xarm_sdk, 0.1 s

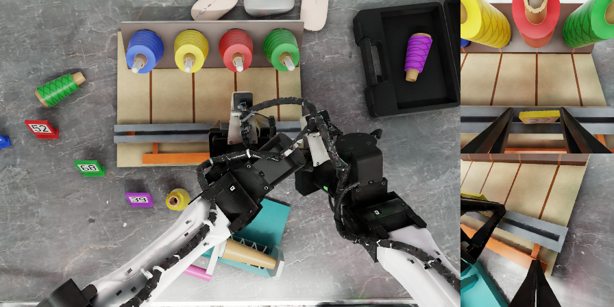R 344 -163 39, 46 39 -80, 36 -90 -23, 0. L 398 -43 54, 70 3 -72, 3 -100 -1, 69. Camera 278 -4 719, 10 -3 -99, 0 -100 3
right.set_servo_cartesian([344.1, -163.2, 39.0, -163.7, -33.8, 12.4])
right.set_gripper_position(0)
left.set_servo_cartesian([398.1, -42.7, 54.4, -179.0, -44.3, 1.1])
left.set_gripper_position(634)

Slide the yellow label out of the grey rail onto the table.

right.set_servo_cartesian([340.2, -163.2, 26.6, -163.9, -31.8, 12.7])
left.set_servo_cartesian([400.8, -43.3, 53.6, -180.4, -44.8, 1.6])
left.set_gripper_position(476)
